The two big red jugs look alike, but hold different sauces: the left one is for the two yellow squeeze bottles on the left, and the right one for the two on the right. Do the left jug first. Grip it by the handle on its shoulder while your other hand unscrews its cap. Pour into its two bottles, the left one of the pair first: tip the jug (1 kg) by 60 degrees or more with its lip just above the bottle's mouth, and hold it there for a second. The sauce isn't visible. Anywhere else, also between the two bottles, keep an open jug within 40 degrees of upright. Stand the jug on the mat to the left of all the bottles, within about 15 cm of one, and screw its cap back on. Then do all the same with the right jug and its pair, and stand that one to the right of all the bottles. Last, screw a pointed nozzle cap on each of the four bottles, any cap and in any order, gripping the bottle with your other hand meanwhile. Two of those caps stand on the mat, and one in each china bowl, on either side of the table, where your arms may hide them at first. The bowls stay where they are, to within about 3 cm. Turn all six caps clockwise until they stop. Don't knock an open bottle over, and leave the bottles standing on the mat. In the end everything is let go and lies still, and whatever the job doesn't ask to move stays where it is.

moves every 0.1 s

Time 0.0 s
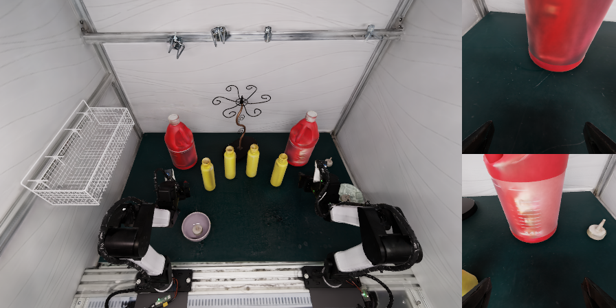C550 R594696383501540591600506496094 L438705377487545588599501514094

L500501498496495495460
L500503496491489490460
L503484504491481483471
L507461514493474479491
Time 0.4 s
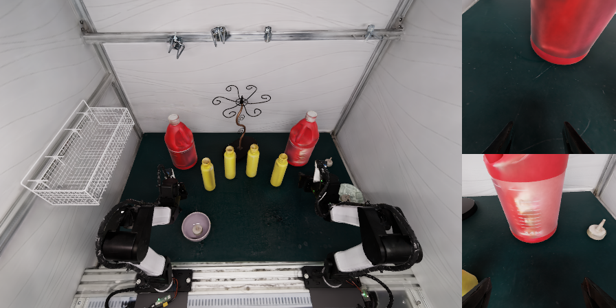C550 R594696383501540591600506496094 L439704378485553583597493523048

L509442521496470479495
L508440519495468480500
L505447512493467485500
L503453509492467490500
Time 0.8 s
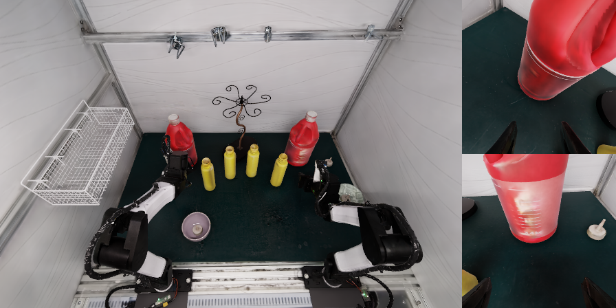C550 R594696383501540591600506496094 L446680390476554580585471545046

L505462509492468500500
L507468509492469509500
L512472510494472518500
L514471512497475524500
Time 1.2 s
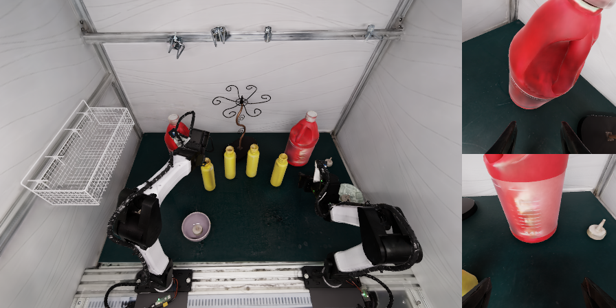C550 R594696383501540591600506496094 L454668398460556572574473562046

L512477518500479525500
L510483523503482524500
L496495519502487517500
L485503514500491511500
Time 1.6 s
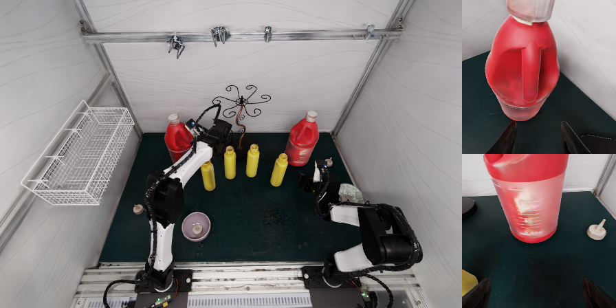C550 R594696383501540591600506496094 L464665408441546566568485571046

L481502504499494507500
L483496502500495505500
L489494501501496505500
L493494500501497505500
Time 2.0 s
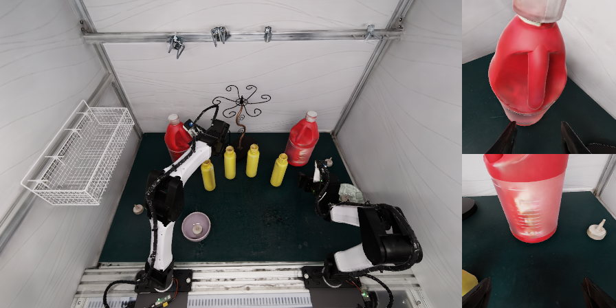C550 R594696383501540591600506496094 L461666409438545565567486573046

L494495500501497505500
L494495500500497505500
L495496500500498504500
L497498500499499503500
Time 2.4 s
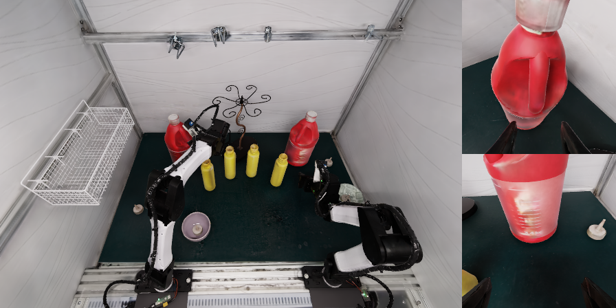C550 R594696383501540591600506496094 L460665409436543564566486574046

L497499499
L498500499
hold
hold
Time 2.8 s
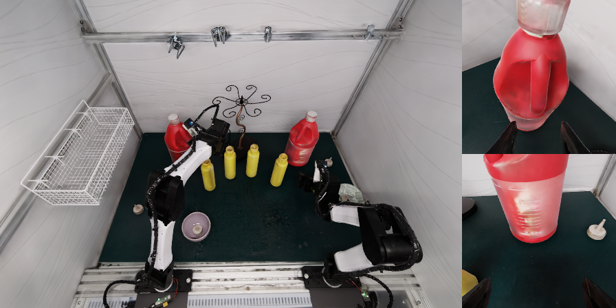C550 R594696383501540591600506496094 L459664409435542563566489575046

hold
hold
hold
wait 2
L495505509501500499500
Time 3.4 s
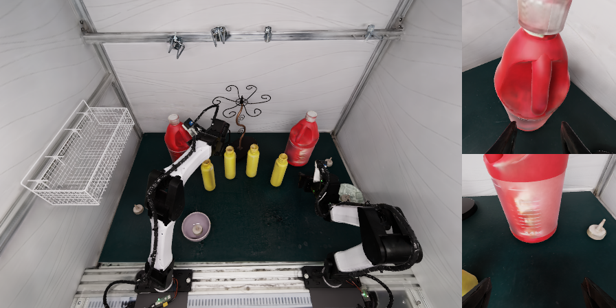C550 R594696383501540591600506496094 L459664409435542563565489575046

L489509517
L485512521
L485513522
L490511519502501498500
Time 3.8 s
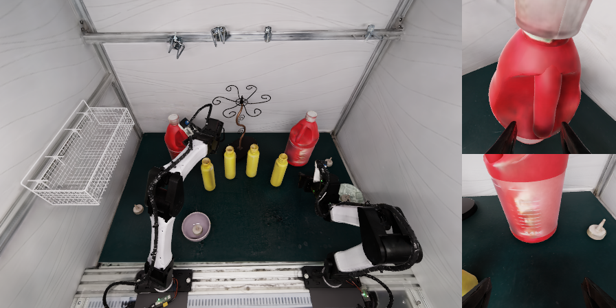C550 R594696383501540591600506496094 L452668414433542561563491577046

L494510516502502498500
L497510512501502498500
L498509509
L500507506
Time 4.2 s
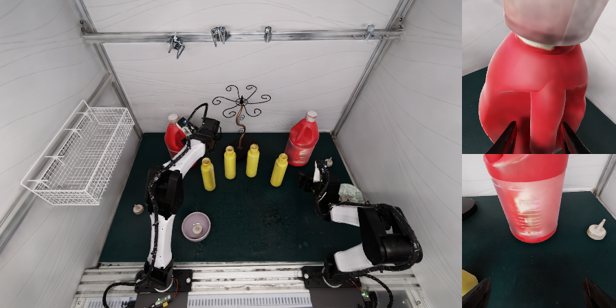C550 R594696383501540591600506496094 L450670417432541561563490577046

L502506504
L504507502
L504508502
L504508501
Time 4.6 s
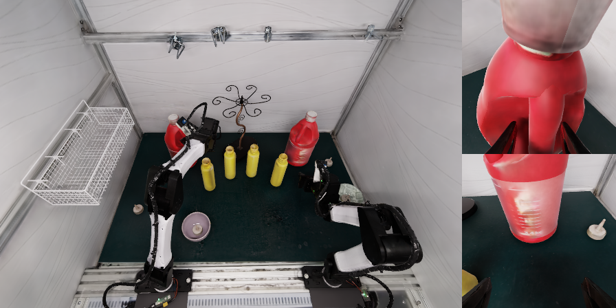C550 R594696383501541591600506496094 L450669417433541562563489577046

L504508501
L503507500
L503505500
L502501500
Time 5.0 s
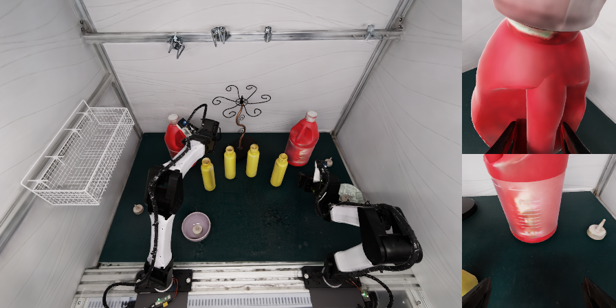C550 R594696383501541591600506496094 L450671418434542562564489576046

hold
hold
hold
L501499500500500500460
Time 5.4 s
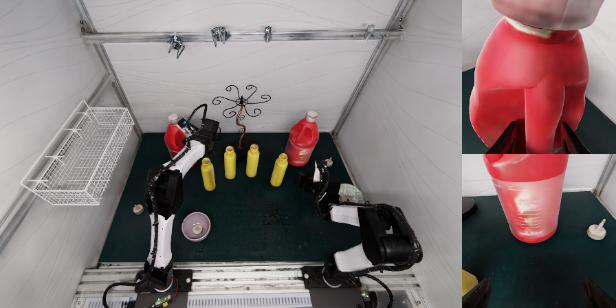C550 R594696383501541591600506496094 L450671418434542562564489576036

L500499500500500500460
L500499500500499500474
L500499500501499499482
L500499500501499499484
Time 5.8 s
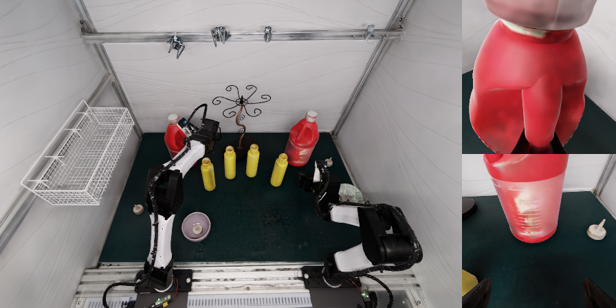C550 R594696383501541591600506496094 L450671418434542562565491575015

L499499500501499499485
L500499500501499499485
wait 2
L501498502502500499490
L503497504
L505495507503507498490
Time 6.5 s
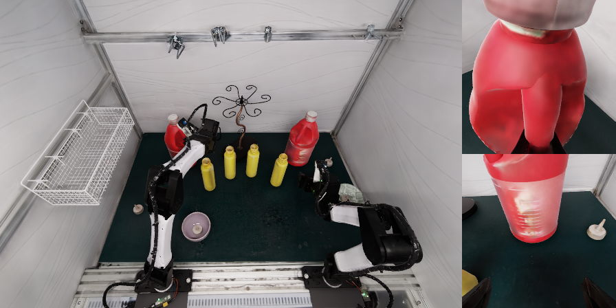C550 R594696383501541591600506496094 L450671418434542562565491575015

L507493509504513498490
L508492506505524499490
L508489504505534499490
L505491501504539499490
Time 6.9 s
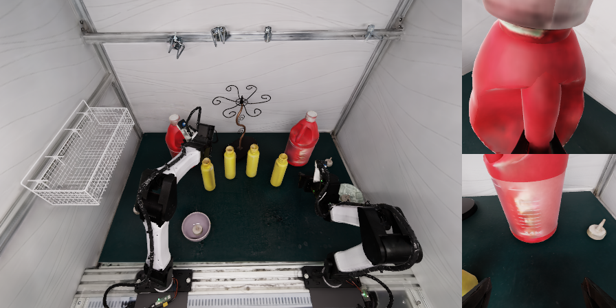C550 R594696383501541591600506496094 L451671415446542573578491562015

L503492501503540499490
L502494502503541500490
L504495501503542500490
L506496499503543501490
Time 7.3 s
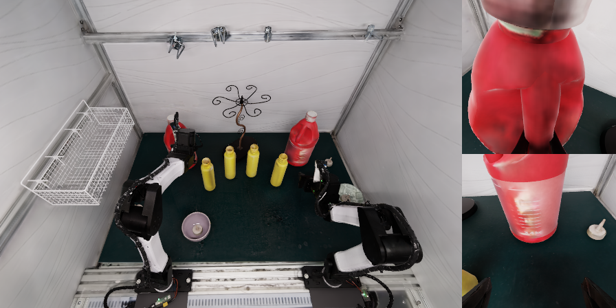C550 R594696383501541591600506496094 L446671413472543586593490536015

L508498497502544501490
L509499496502544501490
L510500494502544501490
L510500493502540501490
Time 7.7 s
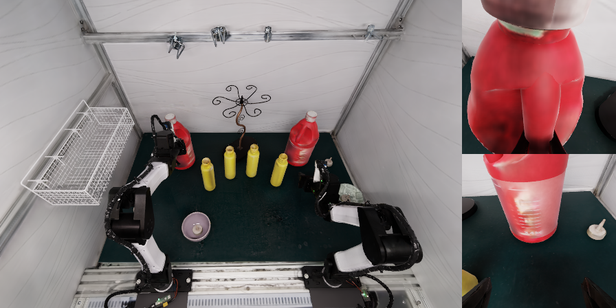C550 R594696383501541591600506496094 L441671413500543590599489506015

L509500492502536501490
L509500493502527501490
L507500495502520501490
L510499497502514501490
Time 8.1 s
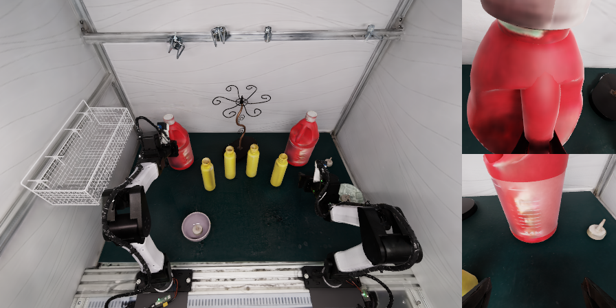C550 R594696383501541591600506496094 L438671412515543589599490488015

L511499498502511501490
L513499499502510500490
L512499499502509500490
L512499499502509500490
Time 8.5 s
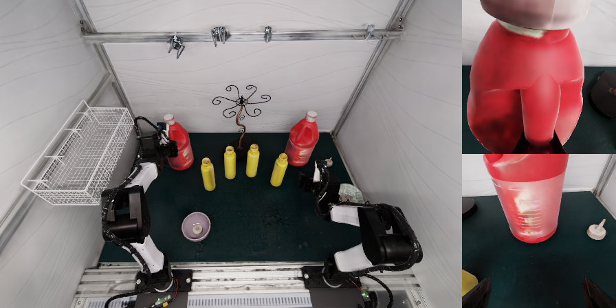C550 R594696383501541591600506496094 L437671411517543589599490486015

L512499499501509500490
L511499499501508500490
L510499500501506500490
L510499500501505499490
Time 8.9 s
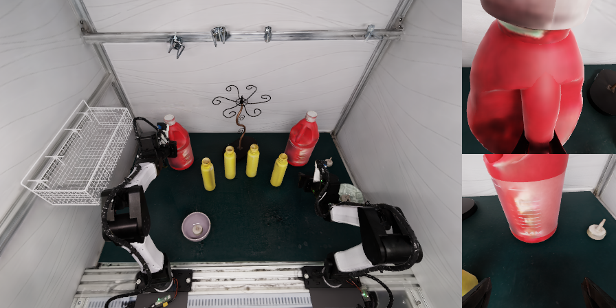C550 R594696383501541591600506496094 L438671411519542588598491483015

L509499500501504499490
L508498500501503499490
L506498500
L505498500
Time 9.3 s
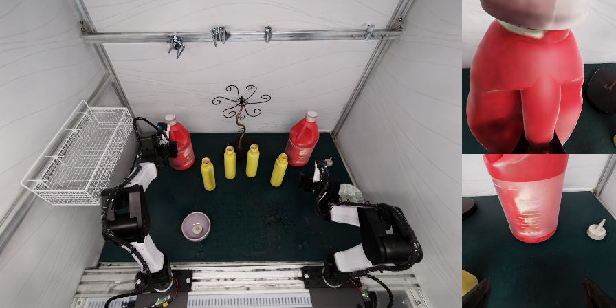C550 R594696383501541591600506496094 L438671411521542588598490481015

L505498500
L504498500
L504498500
L503498500
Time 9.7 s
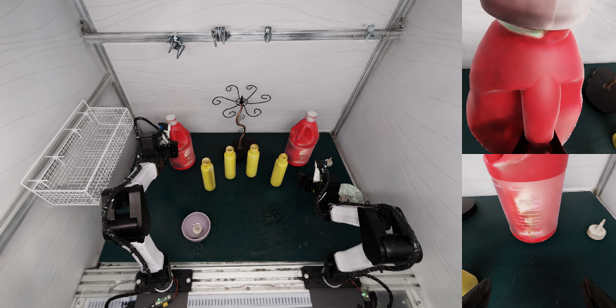C550 R594696383501541591600506496094 L439671411522542588597490480015

L501498500
hold
L499499500
L498498500
L498498500
L498498500
L498498500
L498498500
L498499500
L498499500500499500531
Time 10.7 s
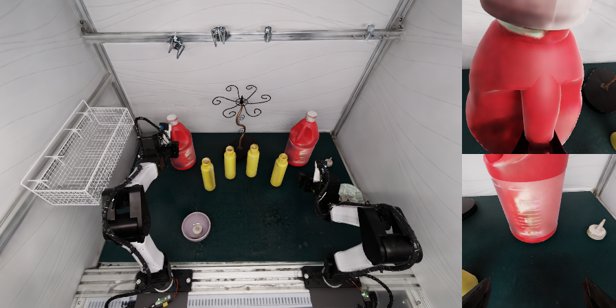C550 R594696383501541591600506496094 L440671411524542588597489479018

L498499500500499500531
L496499500500499501524
L488502500500496504500
L488502500500496504500
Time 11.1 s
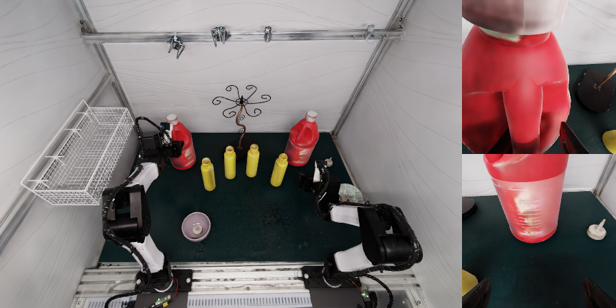C550 R594696383501541591600506496094 L443671411527540587596487476045

L490502500500497504500
L490499502501496504500
L491495503503496503500
L491487507510493504500
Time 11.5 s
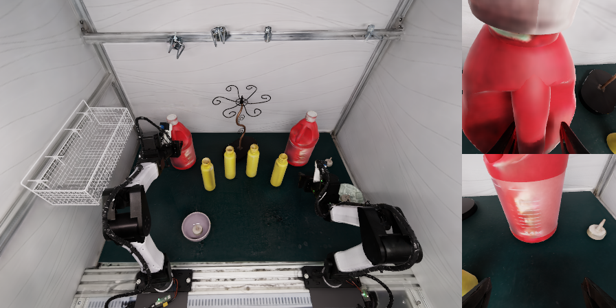C550 R594696383501541591600506496094 L441671412524540588597489479045

L491479510518490505500
L491477509528485505500
L492472508535480505500
L496477506534481504500
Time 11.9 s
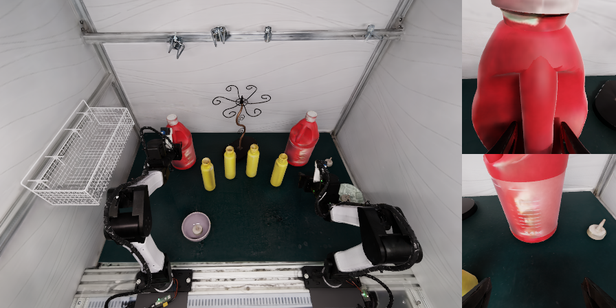C550 R594696383501541591600506496094 L440672412511525596599497489045

L496480507532482503500
L495492507522487502500
L497505505512491501500
L497502503507494500500
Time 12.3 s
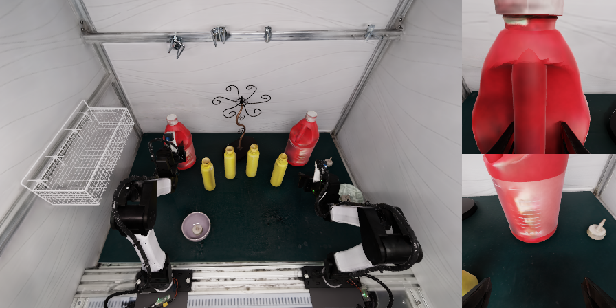C550 R594696383501541591600506496094 L441673414500508600600501500045

L498497502506496500500
L498497501504498500500
L498501501
L499504501
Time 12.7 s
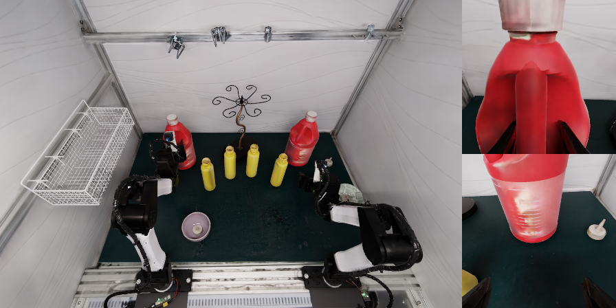C550 R594696383501541591600506496094 L441671414499504600600501501045

L499505501
L499505500
L499504500
hold
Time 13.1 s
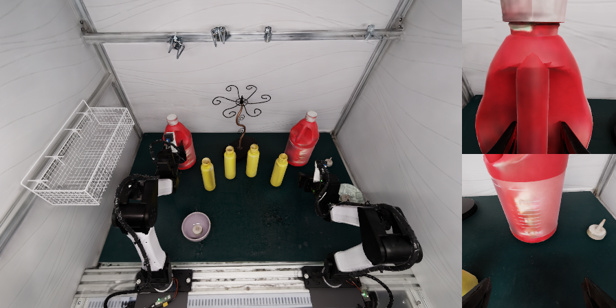C550 R594696383501541591600506496094 L440672414498504600600501502045

hold
hold
hold
hold
R499497493500503500474 L497502502500500499460
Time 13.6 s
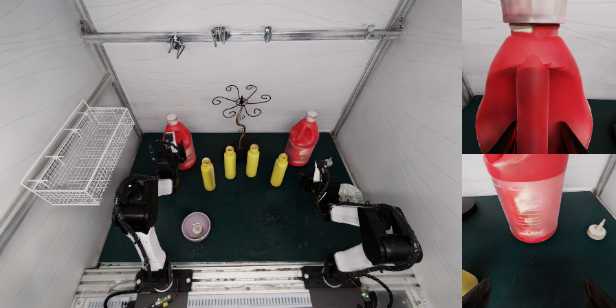C550 R594696383501541591600506496088 L440672414497504600600501503034

R497495487499506499474 L495504504500501500460
R489482474502509499486 L496503504500501500475
R482468466506511499500 L500503503499502500484
R477459459510510499500 L500503503499502500485
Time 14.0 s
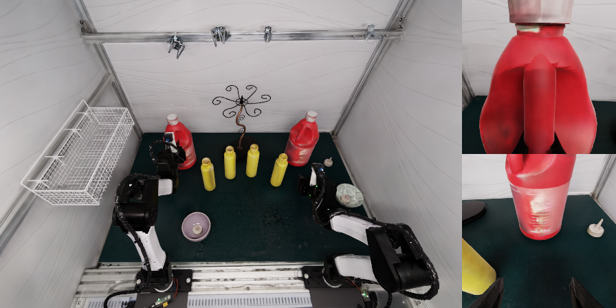C550 R586689375503536593600505495069 L440672414497503600600501503014

R477457457511510500500 L500503503499502500486
R479461457510509500500 L500476503508502500486
R479463458510507500500 L500449502518502500490
R481466458509506500500 L500421498528502501490
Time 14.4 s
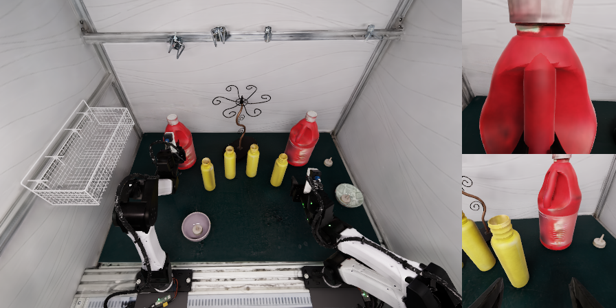C550 R572672361500520598600508499069 L440672414498503600600501502014

R481466459508504500500 L500393494537501501490
R480464460508502501500 L500377491540501501490
R479458462508500502500 L500360487543501501490
R476453462508497502500 L503345483542501502490
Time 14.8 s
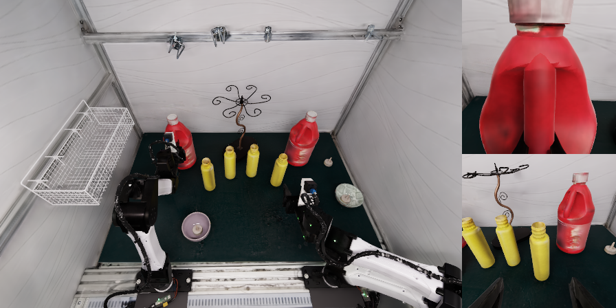C550 R560662347490512599599509509069 L440672414498503600600501502014

R474452461507495502500 L505329478541502503490
R467455458506488500500 L511311467542503504490
R461457455505481498500 L516295458545504505490
R455462452506469495500 L519282452549505505490
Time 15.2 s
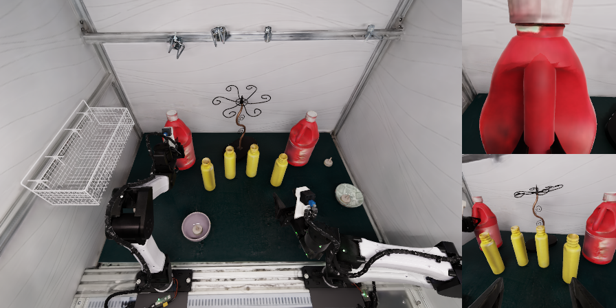C550 R545649332468505594594511532069 L441663411499511599600502501014

R471474468505478495500 L517296458551505504490
R466476465507470494500 L519298453552505504490
R470480474508471496500 L520304446550506504490
R470480476509468498500 L522305437548507504490
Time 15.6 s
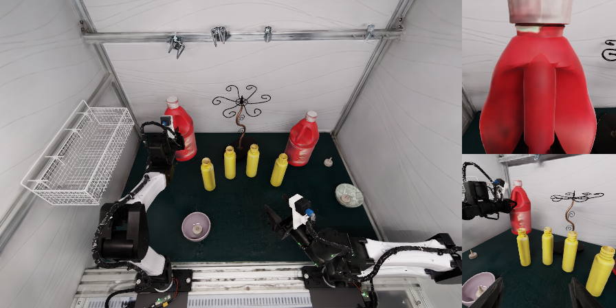C550 R536644322443502582582505557069 L446644407504506600600504495014

R480487493506480500500 L525301429549509503490
R488493505503492500500 L527295422552511502490
R491497505502497500500 L520309430552509501490
R493497502 L522312424553511499490
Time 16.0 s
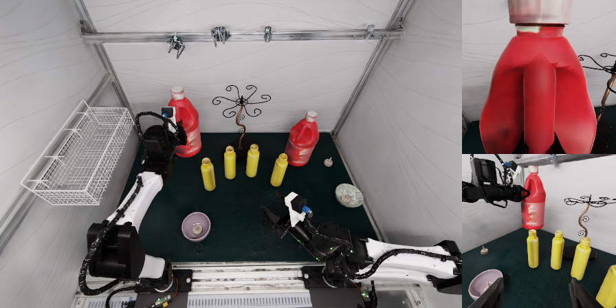C550 R532644323435502576576502564069 L454628400514503599599506486014

R497494499502498502500 L524317418552513498490
R499492500502499503500 L530325410548517496490
R500493500 L536328403547522493490
R501494501 L539334397547525490490
